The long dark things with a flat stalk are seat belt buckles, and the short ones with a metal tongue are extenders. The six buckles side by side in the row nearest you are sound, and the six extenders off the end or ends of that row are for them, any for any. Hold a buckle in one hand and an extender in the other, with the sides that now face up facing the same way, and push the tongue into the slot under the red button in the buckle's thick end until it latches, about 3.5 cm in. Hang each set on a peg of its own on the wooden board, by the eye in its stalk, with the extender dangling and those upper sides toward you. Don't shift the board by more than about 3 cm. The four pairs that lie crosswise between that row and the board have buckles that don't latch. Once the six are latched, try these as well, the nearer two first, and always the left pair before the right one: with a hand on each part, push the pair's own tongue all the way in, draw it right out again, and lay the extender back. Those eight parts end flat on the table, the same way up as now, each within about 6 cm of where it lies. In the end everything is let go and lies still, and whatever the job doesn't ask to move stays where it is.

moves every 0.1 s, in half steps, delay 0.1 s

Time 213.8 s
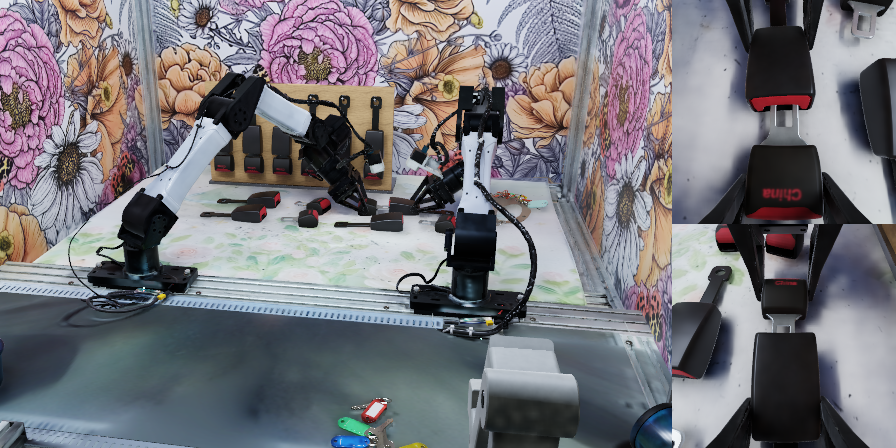C522 R546643637418558505507501600047 L518646637567574494487503401050

R511504504503500495490 L473502511498494508490
R512504502 L474502509498494508490
R510504502 L474502509498496508490
R510504502 L474502509498496508490
R510504502 L474502509498496508490
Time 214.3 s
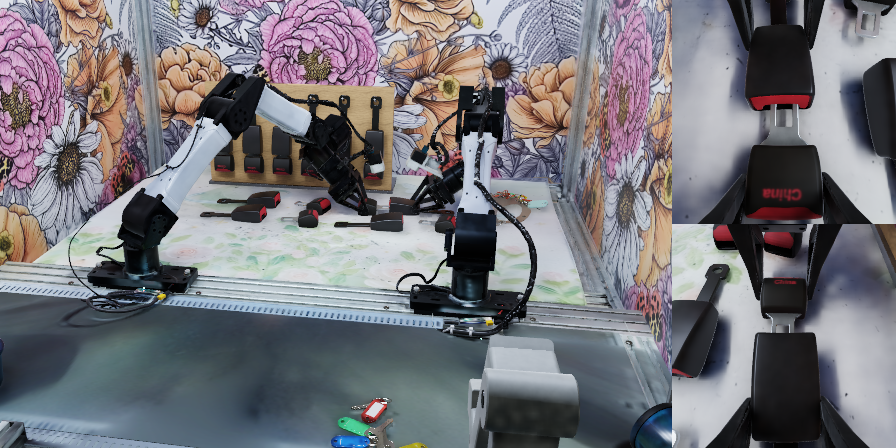C522 R547643637419558505507500600047 L518646637566575494488503401050

R508502502 L478502506501498506490
R508502500 L483500503
R504502499 L483502503
L483502503
L485502503
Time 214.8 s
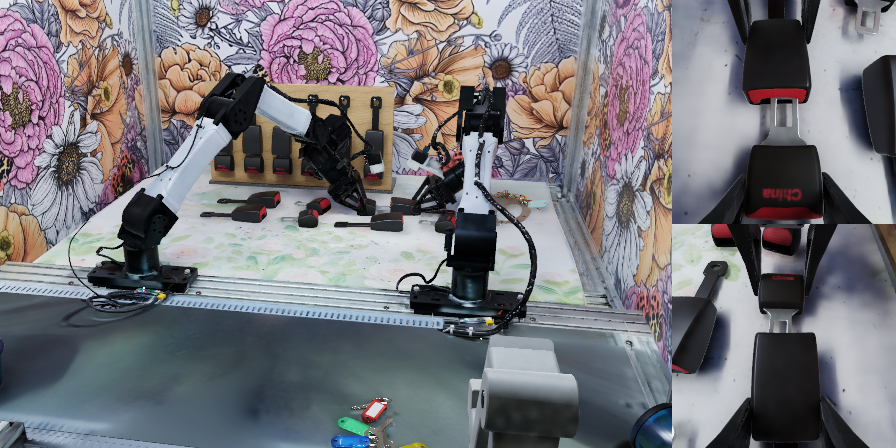C522 R547643638419558506507499600047 L517646637565576494488502401050

L489500504
L495500503
hold
hold
hold
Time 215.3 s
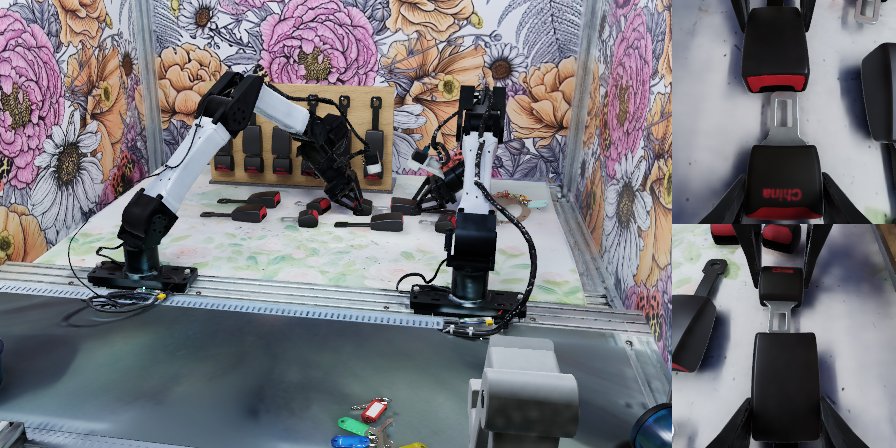C522 R548643638420559506507499600047 L515646637564577494488502401050

L504500501
L504500503
L504500503
L504500503
L504500501
L504500501
L489500504
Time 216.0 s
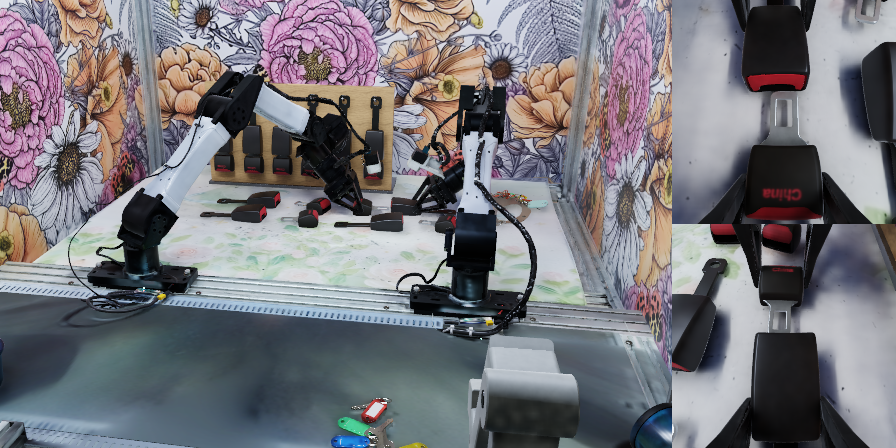C522 R548643638420559506507499600047 L515646637564577494488502401050

L474498505500498500490
L464496507502498502490
L455492511501496504490
L467492510
L480492506
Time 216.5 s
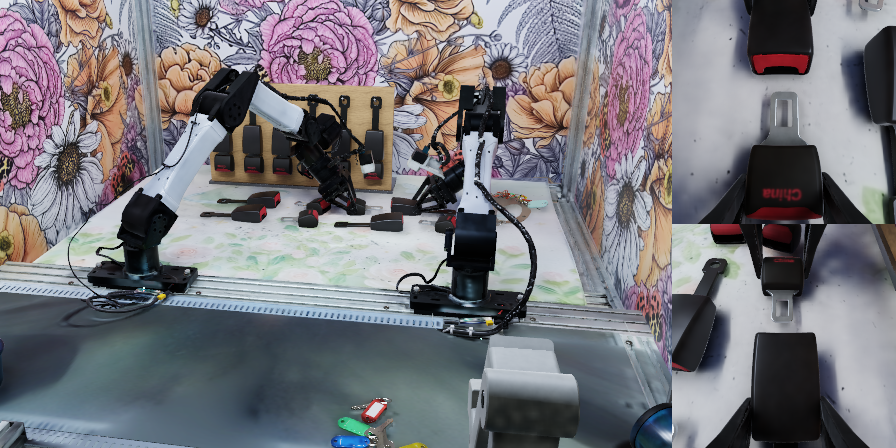C522 R548643638420559506507499600047 L511646637563577495490502400050

L500492500
L513492495
L521492496
L527490495
L525492499
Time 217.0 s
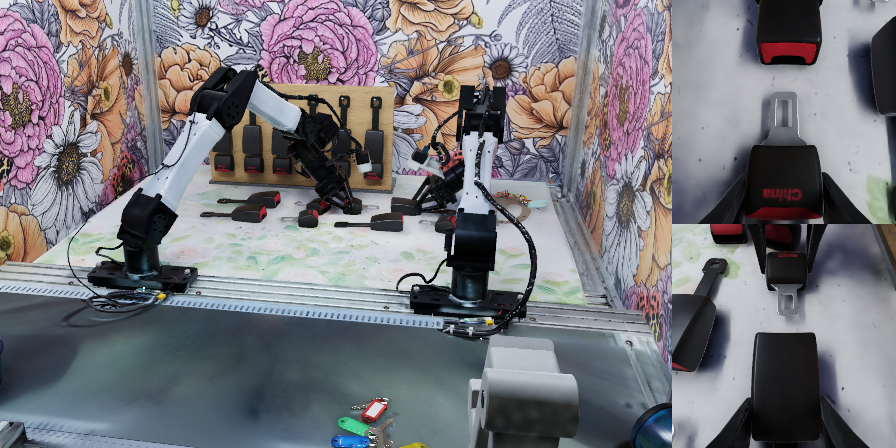C522 R548643638420559506507499600047 L509646639562578497492503400050

L522498494
L514506493
L511508494
L511508494
L511506494
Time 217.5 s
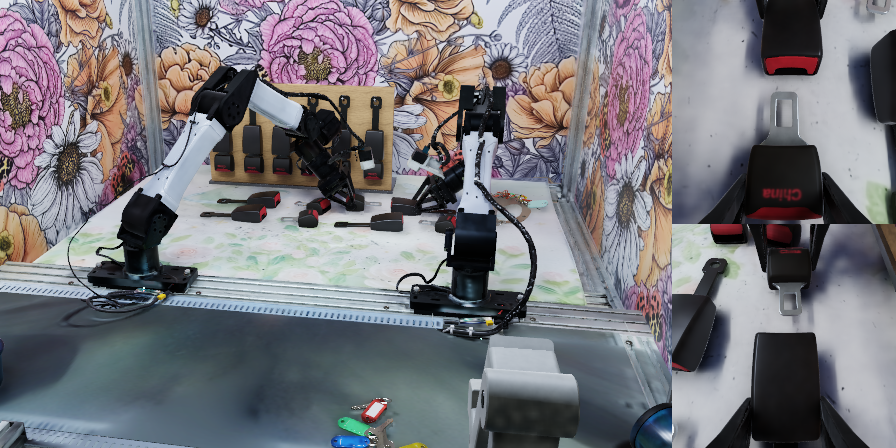C522 R548643638420559506507499600047 L511644639562578498492504400050

L511508494
L507512493
L504514493
L501508494
hold
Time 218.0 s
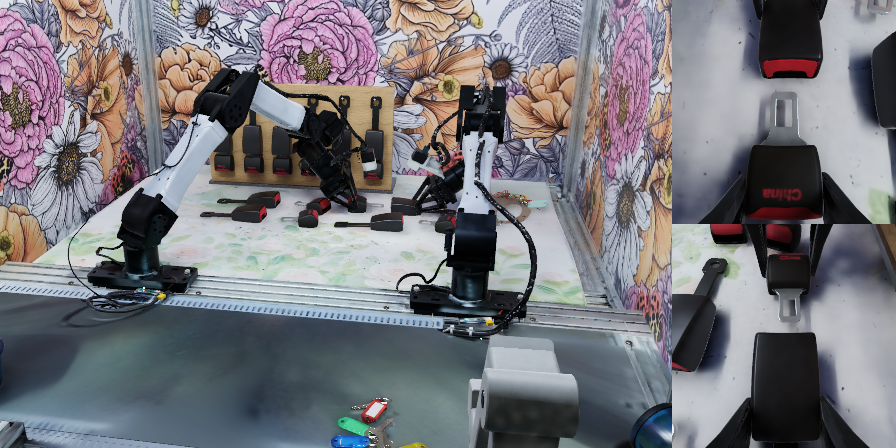C522 R548643638420559506507499600047 L512645639562579497491504400050

L502496498
L502494498
L502496498
L502496498
hold
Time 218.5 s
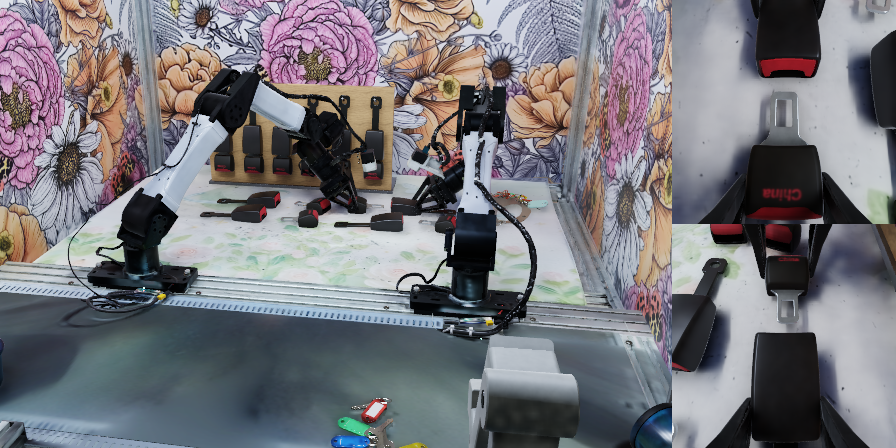C522 R548643638420559506507499600047 L512645639562578497491503400050

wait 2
L503506496
L504516493498502502490
L512518492
L520518494
L527512495
L529506496
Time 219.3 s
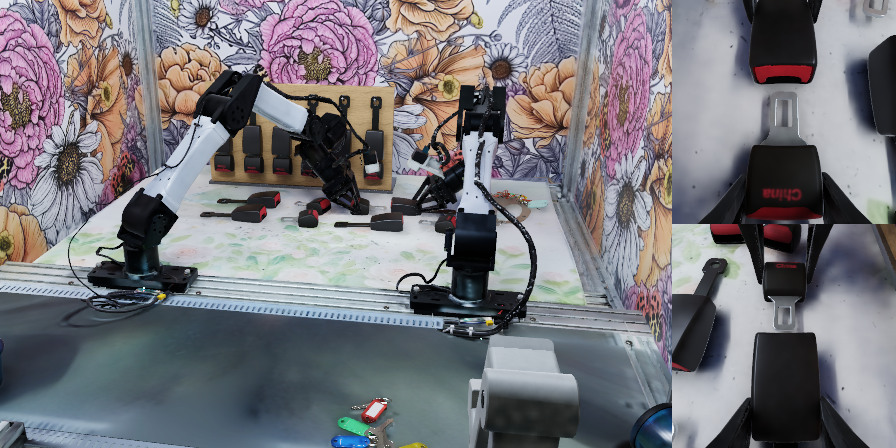C522 R548643638420559506507499600047 L514646638563578495490502401050

L527504497500498502490
L525502499
L514504501
L505504503
L500504502
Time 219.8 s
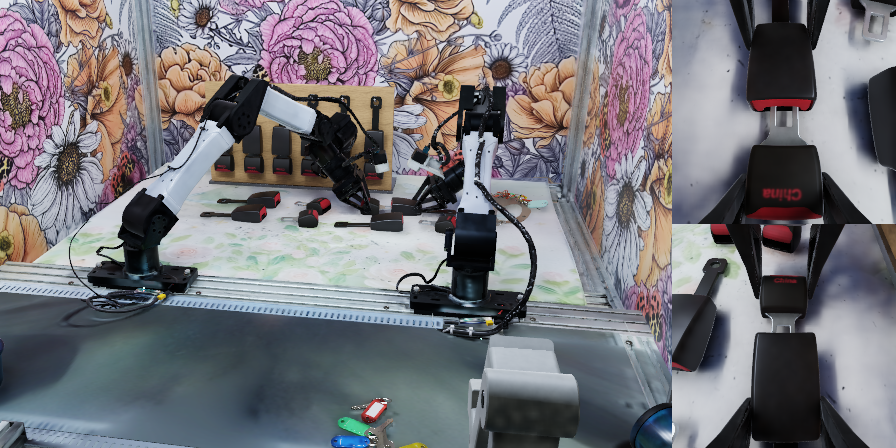C522 R548643638420559506507499600047 L520646637563577495489502401050

L499504504
L499504504
L499504504
L499504504
L499504504
L499504504
